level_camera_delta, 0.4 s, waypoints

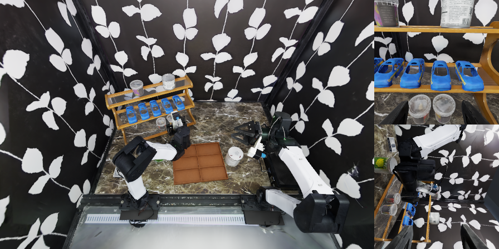R 218 549 379, -100 1 6, -1 -100 -4, 57. L -75 654 548, -39 1 92, 92 -1 39, 63. Camera 873, 1 79 61, 100 -1 0

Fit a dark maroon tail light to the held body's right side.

done
